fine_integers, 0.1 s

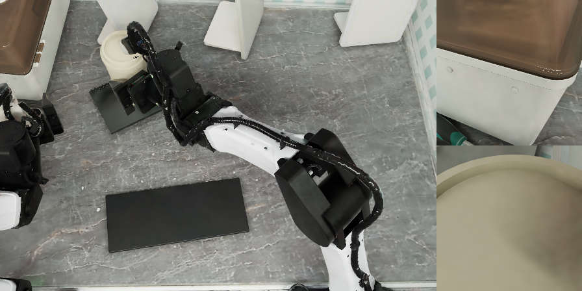R 453 117 131, 65 61 -45, 68 -73 -1, 94. L 386 343 100, 90 31 -30, 31 -95 -2, 94. Camera -1 -1 851, 38 -7 -92, -1 -100 7
45271,11674,13134,-22227,-8687,-13642,9360,38647,34321,9964,-23557,-3591,-17138,9360

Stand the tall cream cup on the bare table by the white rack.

45977,12271,12693,-22283,-8727,-13635,9360,38649,34322,9968,-23556,-3592,-17140,9360
